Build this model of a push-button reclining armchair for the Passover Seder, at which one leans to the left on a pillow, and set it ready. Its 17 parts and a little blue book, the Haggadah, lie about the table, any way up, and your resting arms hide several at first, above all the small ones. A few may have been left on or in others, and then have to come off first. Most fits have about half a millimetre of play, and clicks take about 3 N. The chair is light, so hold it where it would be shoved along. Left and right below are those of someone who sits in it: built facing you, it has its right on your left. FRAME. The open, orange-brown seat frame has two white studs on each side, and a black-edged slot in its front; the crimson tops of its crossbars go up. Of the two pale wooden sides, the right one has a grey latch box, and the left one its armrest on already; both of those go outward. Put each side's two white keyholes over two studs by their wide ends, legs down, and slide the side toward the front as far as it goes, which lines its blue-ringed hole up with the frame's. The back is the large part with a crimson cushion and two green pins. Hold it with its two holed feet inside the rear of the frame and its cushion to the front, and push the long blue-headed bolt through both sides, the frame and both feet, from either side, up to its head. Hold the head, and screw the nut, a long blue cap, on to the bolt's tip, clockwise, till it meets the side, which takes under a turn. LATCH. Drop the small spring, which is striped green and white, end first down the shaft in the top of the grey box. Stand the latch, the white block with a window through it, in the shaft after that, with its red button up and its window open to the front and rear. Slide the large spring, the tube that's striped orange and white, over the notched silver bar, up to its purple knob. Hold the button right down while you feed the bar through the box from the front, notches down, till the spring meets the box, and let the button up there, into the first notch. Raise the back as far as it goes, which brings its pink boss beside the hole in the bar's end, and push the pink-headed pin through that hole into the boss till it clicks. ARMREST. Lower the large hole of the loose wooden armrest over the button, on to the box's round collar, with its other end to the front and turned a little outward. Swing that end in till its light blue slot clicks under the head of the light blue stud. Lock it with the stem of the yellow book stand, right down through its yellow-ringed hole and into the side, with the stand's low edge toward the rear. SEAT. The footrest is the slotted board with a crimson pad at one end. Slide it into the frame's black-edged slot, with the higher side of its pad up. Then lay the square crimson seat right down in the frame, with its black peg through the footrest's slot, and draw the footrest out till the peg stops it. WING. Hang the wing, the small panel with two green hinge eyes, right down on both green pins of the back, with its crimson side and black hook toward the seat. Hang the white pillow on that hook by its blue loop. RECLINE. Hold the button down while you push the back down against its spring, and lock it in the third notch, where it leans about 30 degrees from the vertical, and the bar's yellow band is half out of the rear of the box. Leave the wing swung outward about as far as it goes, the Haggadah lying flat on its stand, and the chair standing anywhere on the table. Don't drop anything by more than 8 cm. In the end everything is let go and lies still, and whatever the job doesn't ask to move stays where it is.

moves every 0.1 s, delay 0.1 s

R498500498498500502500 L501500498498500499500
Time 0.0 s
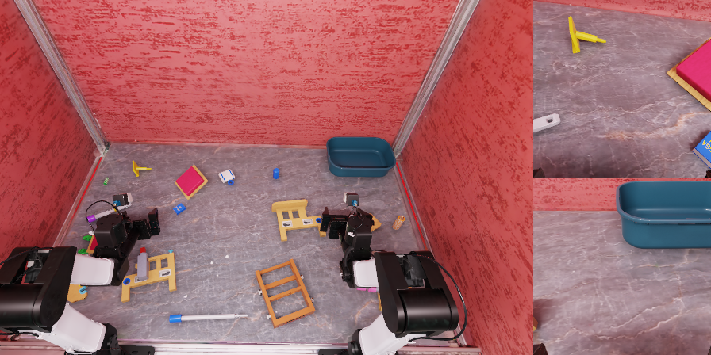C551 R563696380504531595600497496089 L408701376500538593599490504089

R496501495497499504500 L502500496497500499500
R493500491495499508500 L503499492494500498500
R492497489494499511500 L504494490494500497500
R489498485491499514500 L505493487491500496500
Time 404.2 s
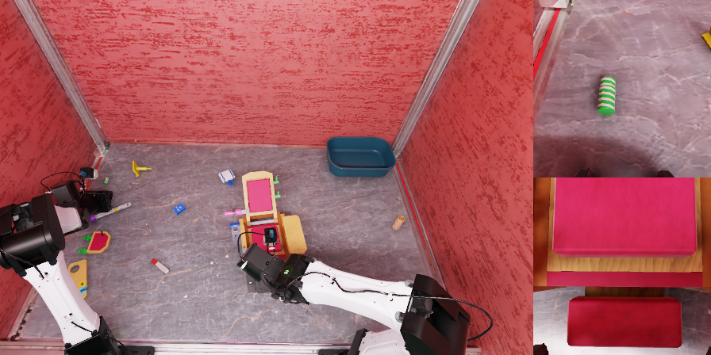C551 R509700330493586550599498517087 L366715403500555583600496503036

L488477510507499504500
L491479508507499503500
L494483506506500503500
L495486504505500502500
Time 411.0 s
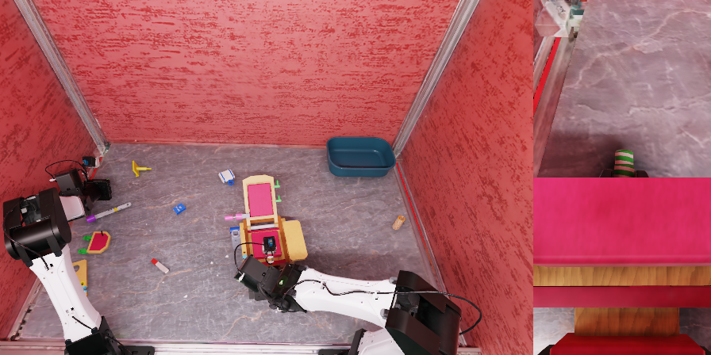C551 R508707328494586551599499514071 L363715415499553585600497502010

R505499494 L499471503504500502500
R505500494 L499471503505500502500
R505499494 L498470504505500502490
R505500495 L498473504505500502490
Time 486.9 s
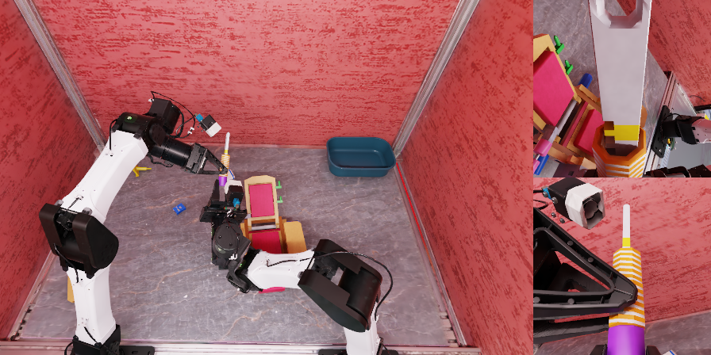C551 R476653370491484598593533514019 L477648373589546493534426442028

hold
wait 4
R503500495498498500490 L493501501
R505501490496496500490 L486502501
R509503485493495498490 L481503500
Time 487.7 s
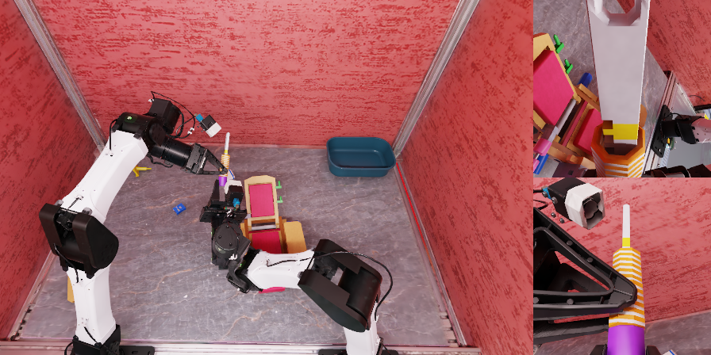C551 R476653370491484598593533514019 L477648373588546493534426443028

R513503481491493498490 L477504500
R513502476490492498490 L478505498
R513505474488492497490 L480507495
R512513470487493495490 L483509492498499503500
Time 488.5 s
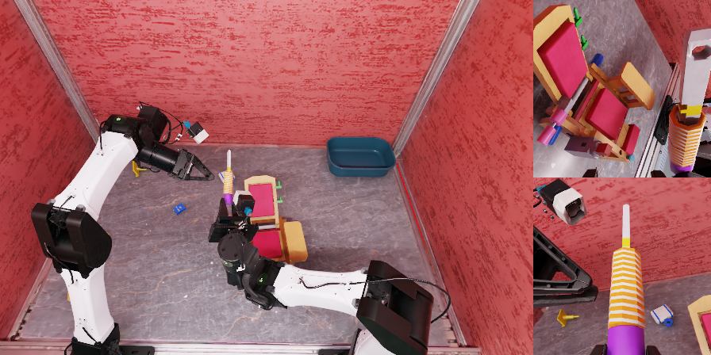C551 R480654355478504598593533519019 L468652371587549492538424447028

R515529460484497490490 L497517484489493515472
R517532459485499489490 L502518484488491517489
R518533459486500488490 L504520483487490518500
R519531460487502488490 L507519485489489519500
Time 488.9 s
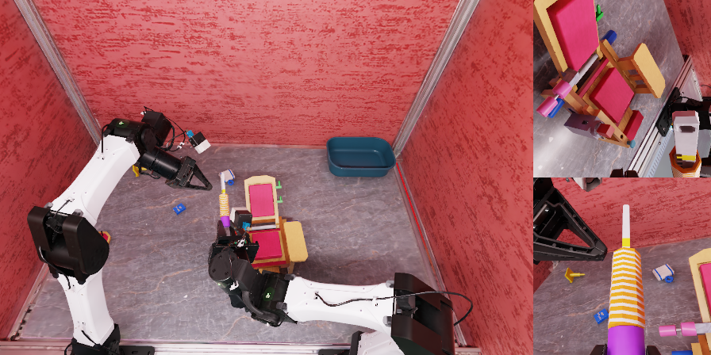C551 R480661342472520594593529522019 L468657365580559490550425457000

R519527461488504488490 L507520488490487519500
R519523464490505489490 L509522489490485520500
R519522467492506490490 L510522490491484520500
R519527471494506488490 L511521492493483520500
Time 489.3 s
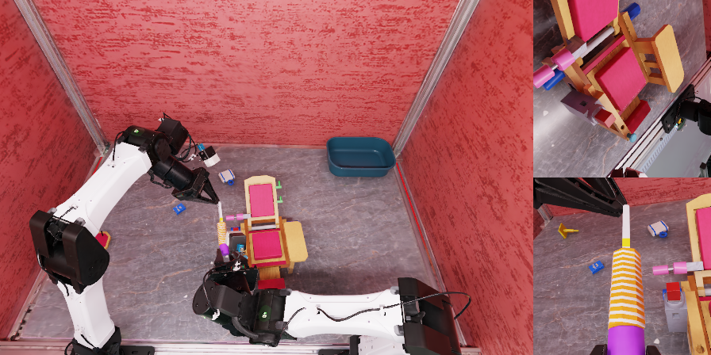C551 R480669329472535589595523521019 L473662359569571488566431471000

R517530472495505487490 L512520493494483520500
R517529476496505488490 L512519495495482520500
R519526481498506489490 L509518497497481520500
R519524486499506489490 L506518499498481520500
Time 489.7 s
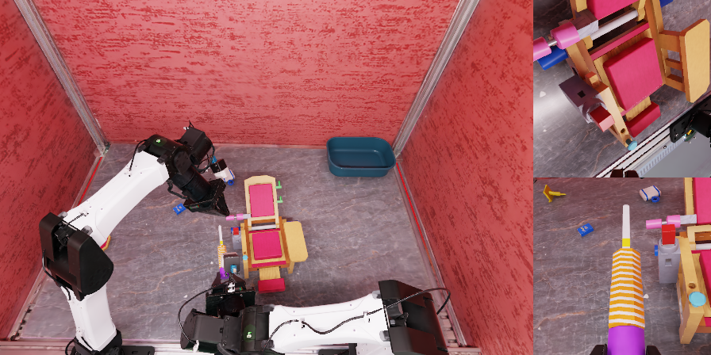C551 R480678318477545586597515519019 L479668353556582489580443483000

R518522489500505490490 L505519501499481519500
R518521494501505490490 L503519503499481518500
R518519497502504491490 L502518505500482517500
R515513499502503493490 L499516508501486514500
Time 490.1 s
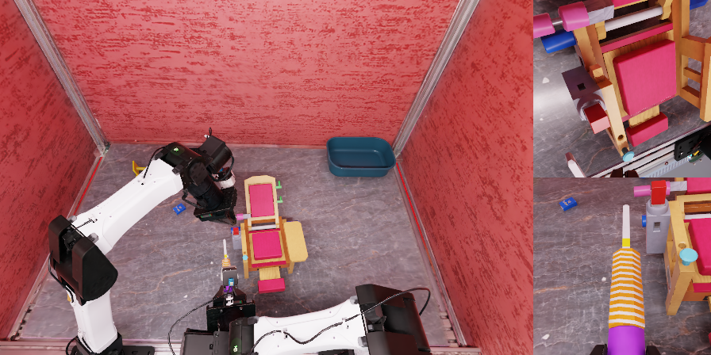C551 R482686314483550585599507515019 L483671350544590494589456495000

R515511501503502494490 L498515510501488512500
R515511503503502493490 L497513511502489511500
R516513504503502493490 L498512510502490510500
R516513504503502493490 L498511508502492509500
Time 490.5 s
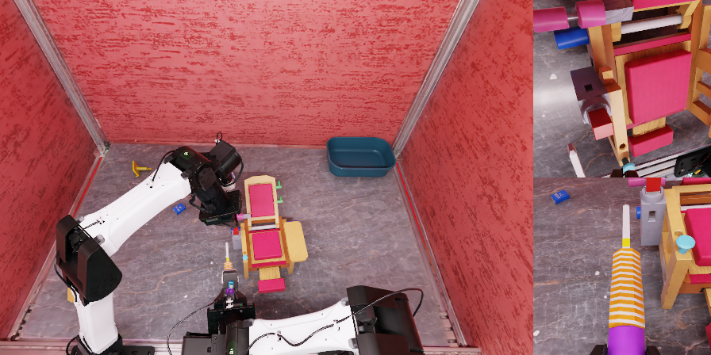C551 R483689314485550585599506514019 L484673349538593497593462503000

R516512505503502493490 L498511508502493508500
R515511505503502494490 L497510509502493508500
R515512506503502495490 L497510509502493508500
R516512506503501495490 L498511509502494508500
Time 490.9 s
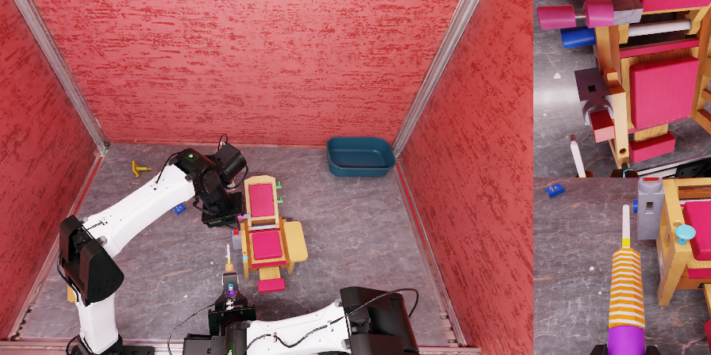C551 R484692314487550585599503513019 L485674349533594500594467508000

R515509505503501495490 L497510508501495507500
R514506505503501495490 L497508508501496506500
R512503505503501495490 L496507508501497505500
R513503505503501495490 L495507507501497505500
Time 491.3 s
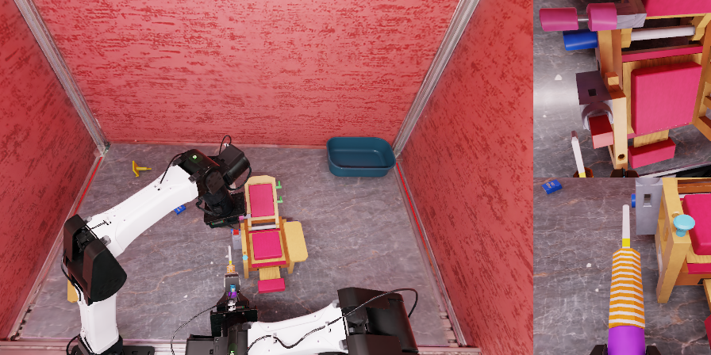C551 R484694314486550585599504514019 L486675349531595501594469510000

R514503505503501494490 L495507507501498505500
R514503505503501494490 L496507506501498505500
R512502504503501494490 L497504504501499503500
R509499503503501496490 L498502502
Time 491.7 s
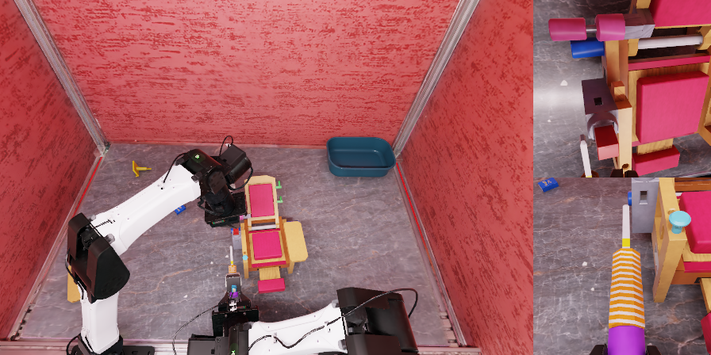C551 R486695314487550585599502513020 L485677351528596503595472511000

R506498502502501497490
R504497502
R502497502
R500498501
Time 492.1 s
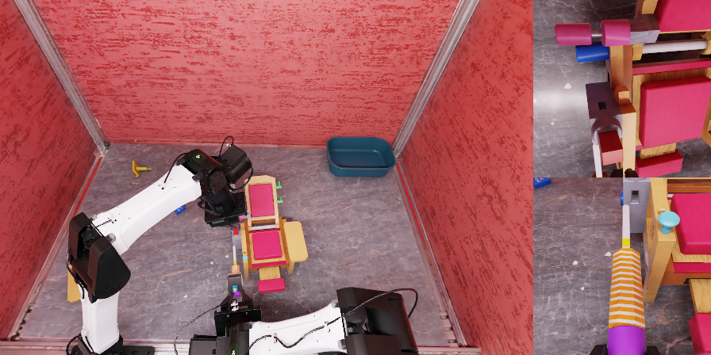C551 R487695315490550586599498513020 L485677351527596503596473512000

R499498501
hold
hold
hold
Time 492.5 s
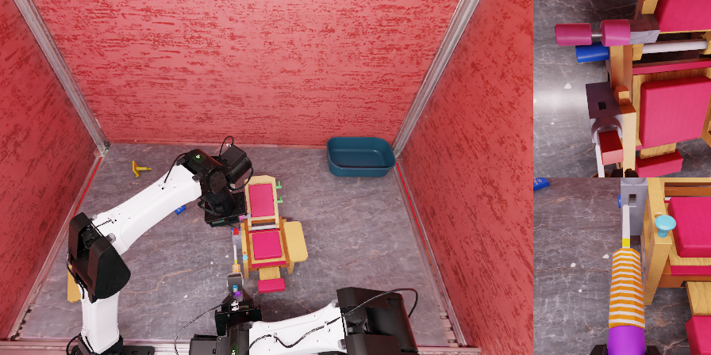C551 R488695315490549586599498513020 L485677351527596503596473512000

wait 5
R499499501 L499504500
R500499502 L499508501
L498508501
R501500502 L499506502
R501500502 L500504503501499499500
